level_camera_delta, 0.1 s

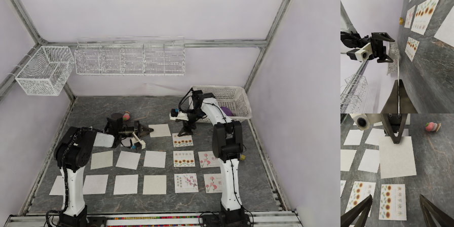R 52 786 541, -64 76 -11, -10 5 99, 91. L -96 793 525, 97 17 17, -14 98 -17, 2. Camera 883, 1 78 63, 100 -1 0

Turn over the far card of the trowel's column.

R503486462504504497501 L498494504444490496498
